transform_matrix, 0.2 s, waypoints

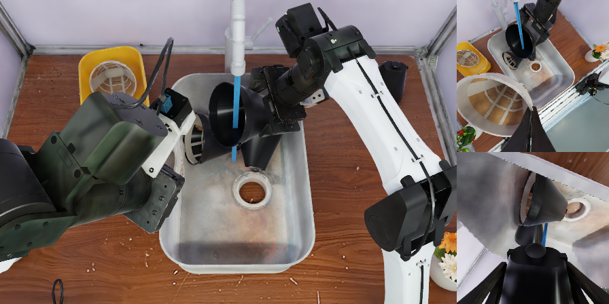R 415 -57 214, 9 46 -88, -93 -27 -23, 86. L 200 84 383, 42 -36 -84, -57 -82 6, 2. Camera 5 9 853, 45 -1 -89, 0 -100 1
right matrix: 0.347 -0.934 0.088 0.415 -0.845 -0.270 0.461 -0.057 -0.407 -0.234 -0.883 0.214; gripper: 0.086
left matrix: 0.708 -0.569 0.418 0.200 -0.449 -0.820 -0.356 0.084 0.545 0.064 -0.836 0.383; gripper: 0.002

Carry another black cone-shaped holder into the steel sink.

right matrix: 0.395 -0.916 0.062 0.384 -0.777 -0.298 0.555 -0.055 -0.491 -0.268 -0.829 0.226; gripper: 0.045
left matrix: 0.711 -0.564 0.421 0.201 -0.449 -0.824 -0.347 0.083 0.542 0.058 -0.838 0.381; gripper: 0.000
